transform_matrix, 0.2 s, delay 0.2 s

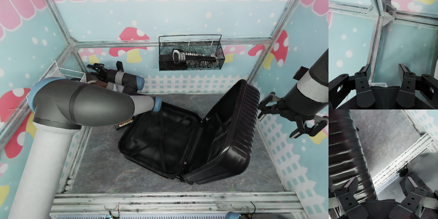R 331 -297 479, 2 0 -100, -67 -74 -1, 85. L 800 446 345, 25 96 13, 19 9 -98, 50. Camera 82 46 880, 63 -1 -78, -2 -100 -1
right matrix: 0.743 -0.669 0.018 0.331 -0.669 -0.743 0.000 -0.297 0.013 -0.012 -1.000 0.479; gripper: 0.085
left matrix: 0.949 0.189 0.252 0.800 -0.272 0.087 0.958 0.446 0.159 -0.978 0.134 0.345; gripper: 0.050

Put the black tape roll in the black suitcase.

right matrix: 0.743 -0.669 0.018 0.330 -0.669 -0.743 0.000 -0.297 0.013 -0.012 -1.000 0.479
left matrix: 0.997 0.015 0.070 0.771 -0.072 0.242 0.968 0.470 -0.003 -0.970 0.243 0.327
